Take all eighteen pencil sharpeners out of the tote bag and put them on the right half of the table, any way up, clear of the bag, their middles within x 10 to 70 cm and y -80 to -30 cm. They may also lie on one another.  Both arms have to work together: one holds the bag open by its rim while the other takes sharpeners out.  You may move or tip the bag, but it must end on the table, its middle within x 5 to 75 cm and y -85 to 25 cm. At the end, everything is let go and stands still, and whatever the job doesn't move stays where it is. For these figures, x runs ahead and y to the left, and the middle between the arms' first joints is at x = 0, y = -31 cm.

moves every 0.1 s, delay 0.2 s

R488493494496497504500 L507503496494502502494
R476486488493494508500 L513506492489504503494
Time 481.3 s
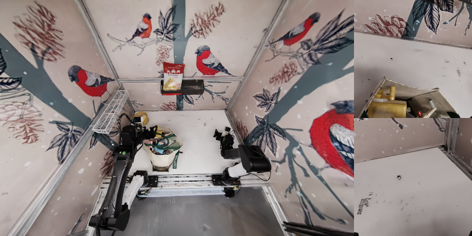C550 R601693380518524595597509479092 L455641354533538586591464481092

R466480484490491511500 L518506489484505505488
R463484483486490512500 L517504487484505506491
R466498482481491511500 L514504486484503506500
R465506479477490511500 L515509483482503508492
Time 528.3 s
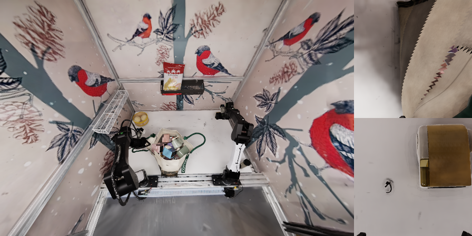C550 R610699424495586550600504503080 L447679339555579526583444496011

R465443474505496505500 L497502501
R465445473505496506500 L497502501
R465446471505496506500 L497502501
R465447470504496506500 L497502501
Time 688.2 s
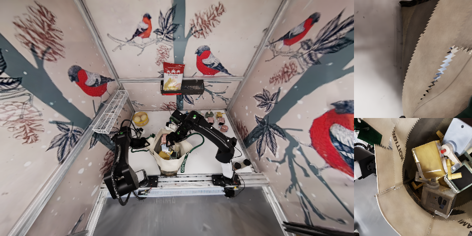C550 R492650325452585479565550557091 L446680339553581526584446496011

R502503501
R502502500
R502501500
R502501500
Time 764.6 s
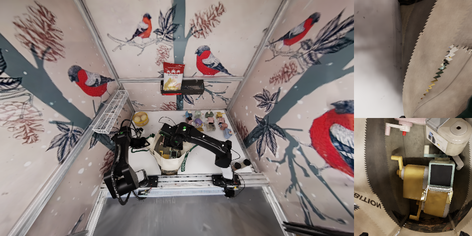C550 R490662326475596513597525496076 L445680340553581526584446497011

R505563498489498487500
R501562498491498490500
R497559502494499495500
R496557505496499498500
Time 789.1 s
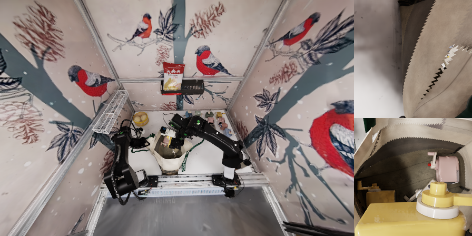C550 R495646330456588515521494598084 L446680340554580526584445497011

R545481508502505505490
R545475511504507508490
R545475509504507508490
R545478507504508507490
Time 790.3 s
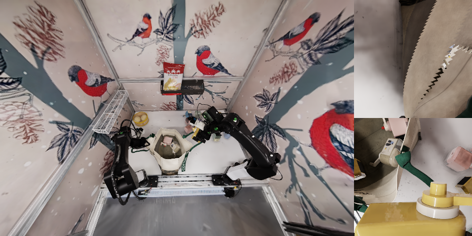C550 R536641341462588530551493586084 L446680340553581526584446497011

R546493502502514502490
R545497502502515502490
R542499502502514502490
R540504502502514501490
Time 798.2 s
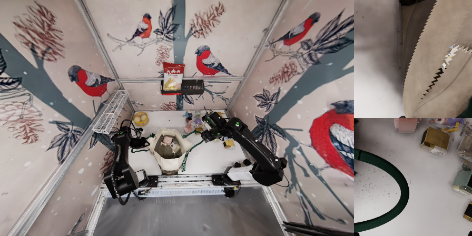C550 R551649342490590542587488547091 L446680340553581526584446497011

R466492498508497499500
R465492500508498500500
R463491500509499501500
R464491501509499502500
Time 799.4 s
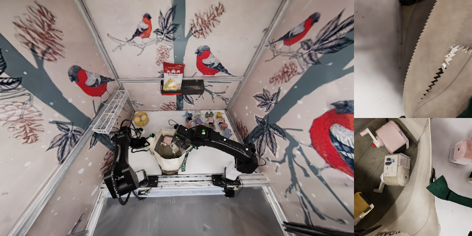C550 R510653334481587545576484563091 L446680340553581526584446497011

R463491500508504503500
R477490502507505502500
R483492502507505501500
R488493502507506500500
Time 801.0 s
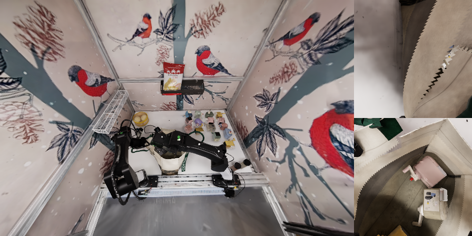C550 R480654330473582551577487562091 L446680340553581526584446497011

R508494503505504498500
R508494503505504498500
R508494503505504498500
R507494503505503498500
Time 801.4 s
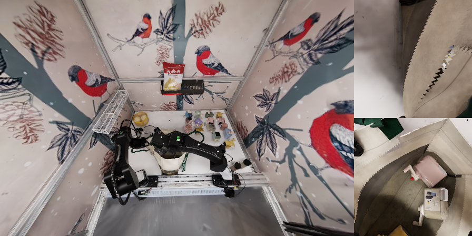C550 R480654330474582551578486561091 L446680340553581526584446497011

R505495503504502499500
R503497502
R501499501
hold
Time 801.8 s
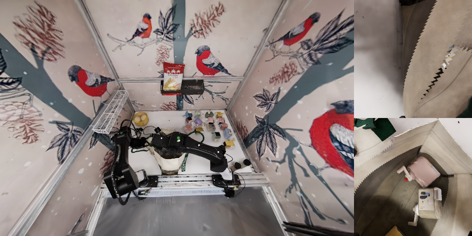C550 R481653331477580555579483559091 L446680340553581526584446497011

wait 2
R503514504498500495500
R505528508496500490500
R508542512495500486500
R509552514493500483500
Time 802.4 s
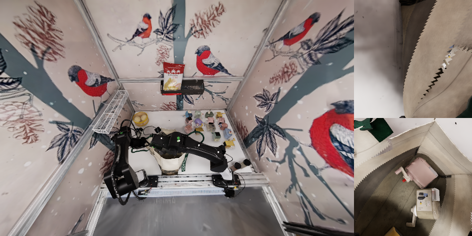C550 R482653331478580556579481558091 L446680340553581526584446497011

R509555515492499482500
R506552514491499484500
R507551512491498484500
R509550511490498484500
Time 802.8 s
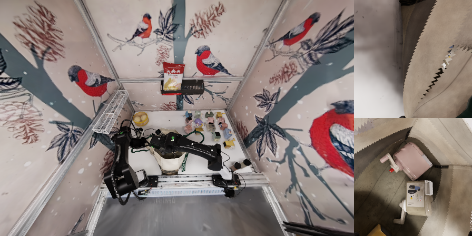C550 R484666335492584553576471558091 L446680340553581526584446497011

R511551511489498483500
R511552511489498483500
R512551510488498484500
R512548511490498487500
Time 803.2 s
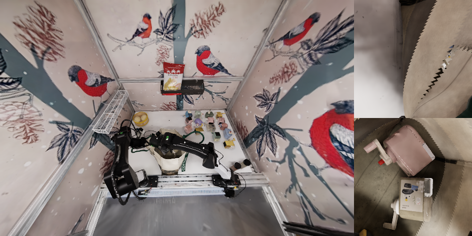C550 R486678340503587549573465559091 L446680340553581526584446497011

R512545512491499490500
R512544512492499492500
R507535508493499495500
R505534507494498497500
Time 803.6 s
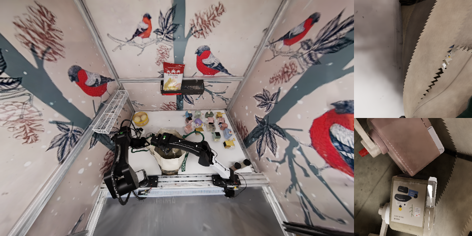C550 R490694345517589542567458562091 L446680340553581526584446497011

R504531507495498499500
R505530507495499499500
R503525507496499500500
R501519507497499501500
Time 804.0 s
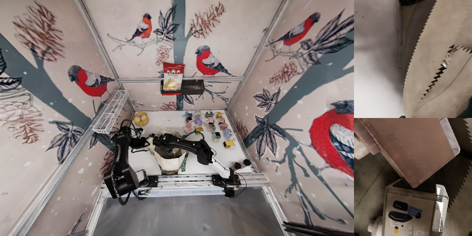C550 R492704347521589540564457563091 L446680340553581526584446497011

R503519505497499500500
R503517503496499500500
R503515503496499500500
R504515504496500500500
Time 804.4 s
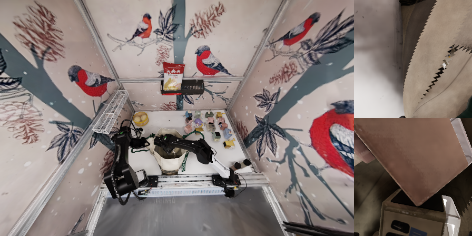C550 R493708349520590539564457564091 L446680340553581526584446497011

R505516503496500499500
R505516502496500499500
R504514500496499498500
R504513499496499498500
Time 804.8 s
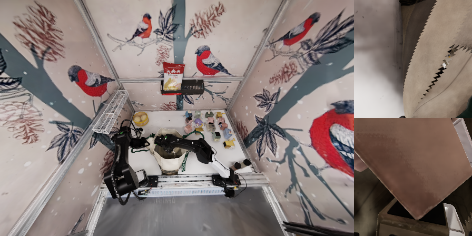C550 R493710351520590540565458563091 L446680340553581526584446497011

R504512499496499498500
R505511499496500498500
R505511498496500498460
R505511498496500498460
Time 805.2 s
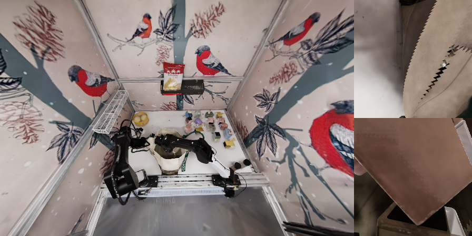C550 R493711351519590540565458564091 L446680340553581526584446497011

R505510498496500498460
R505510498496500498460
R505509498496500498460
R505509498497500498460
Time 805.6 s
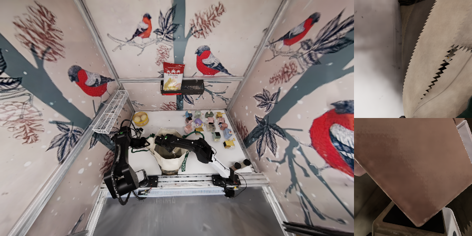C550 R493711351519590539565458564065 L446680340554580526584445497011

R505508498497500498490
R505508498498500498490
R505508498498500498490
R505508498498500497490
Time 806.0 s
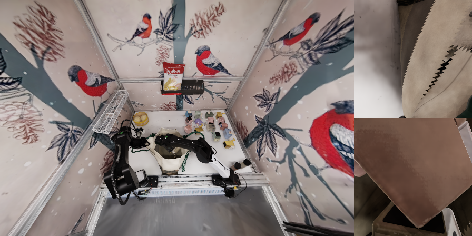C550 R493711351519590539565459564065 L446680340554580526583445497011

R505508498498500497490
R505508498497500498490
R504508498497500498490
R504508498497500498490
R503493495498500497490
R502478493498500498490
R500458491500500500490
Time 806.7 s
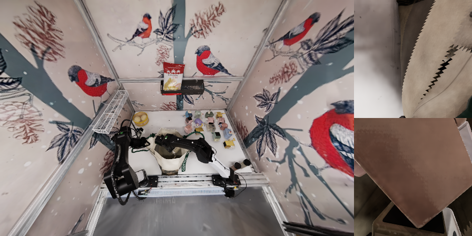C550 R493711351519590539565459564065 L446680340554580526583445497011

R499439489502500503490
R498419493507500509490 L504497500
R498406494511500515490 L504497500
R500420494510500513490 L504497500
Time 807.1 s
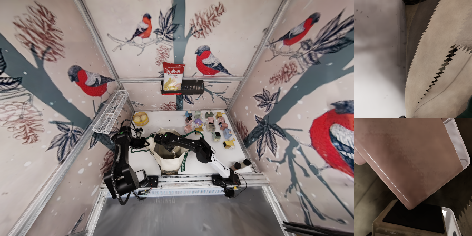C550 R493705351520591536564460565065 L445681340551582526585448497011

R500410497513501517490 L504497500
R500430499511501513490 L504497500
R500421500513502516490 L503497500
R504409500515501519490 L503498500
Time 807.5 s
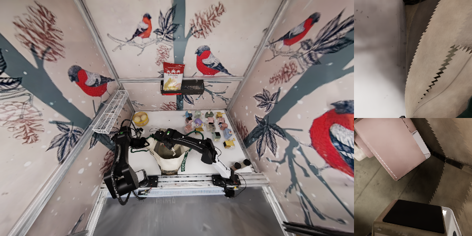C550 R492689349511591540567463564065 L445681340551582526585448497011

R504417500514501517490 L502498501
R508406500515502520490 L501499501
R507425501513502516490
R515421501513502517490
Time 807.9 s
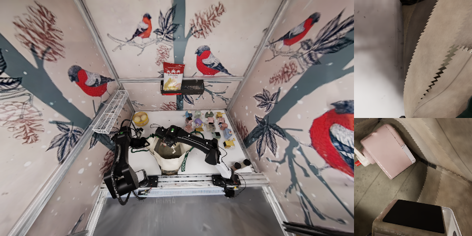C550 R492675349502589545571467562065 L445680340552581526584446497011

R524413500514501519490
R521422501513501518490
R536423502512503518490
R549430505511505516490
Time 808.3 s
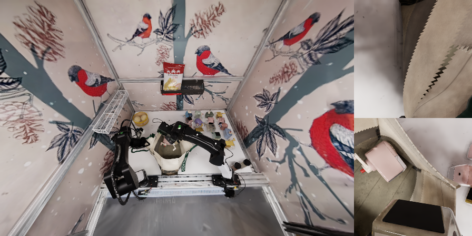C550 R495660348492586550574471560065 L446680340553581526584446497011

R555445508508507513490
R552451507507507513490
R546459504507506512490
R542467502505506510490
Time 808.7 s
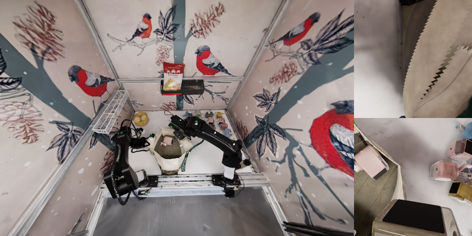C550 R510648350489583554579475556065 L446680340553581526584446497011

R541471502505507510490
R542471503505508510490
R545472502505509509490
R545471502505509509490
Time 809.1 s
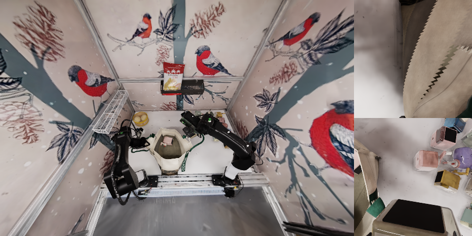C550 R525645351492584554584477549065 L446680340553581526584446497011

R546473500504509508490
R547476499504510508490
R547477498504511507490
R547478497504511507490
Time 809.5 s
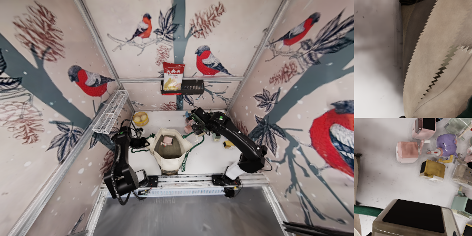C550 R539642354496584554589479540065 L446680340553581526584446497011

R546481498504512507490
R547485497504512506490
R545487497504512506490
R541494497504510506490
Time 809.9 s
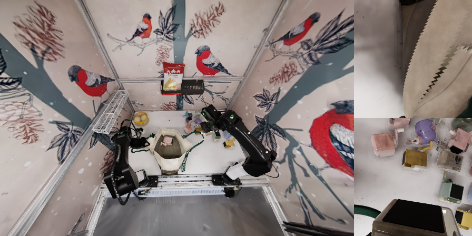C550 R554642355502586552595482527065 L446680340553581526584446497011

R537501498504509506490
R533506499504508506490
R523510502505505507490
R516514505507503508490
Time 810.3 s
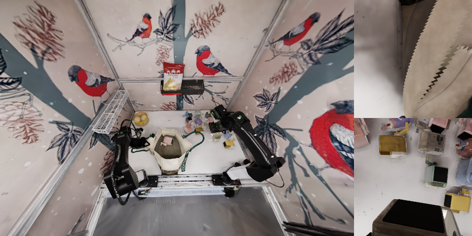C550 R569648354509589545598483514065 L446680340553581526584446497011

R511517506507502508490
R508517508508501508490
R506516510509500507490
R505516511509500507490
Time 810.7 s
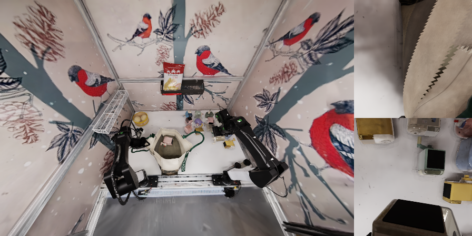C550 R578660353510592537599486509065 L446680340553581526584446497011

R506517512509500507490
R506517513510500507490
R506517514510500506490
R506517515510500506490
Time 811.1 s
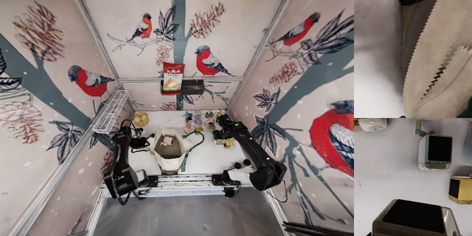C550 R582674352508595532599490506065 L446680340553581526584446497011

R506517516510500506490
R507518517510501506490
R505519517509500505490
R505521519509500505490
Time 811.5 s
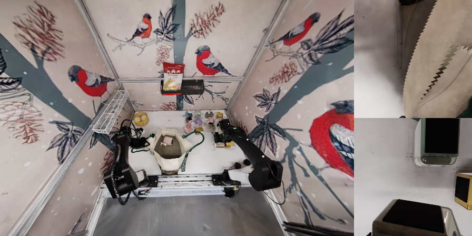C550 R586686352506596528600493504065 L446680340553581526584446497011

R505523519509500504490
R503522519510499504490
R500516520511499503490
R498510522512498502490
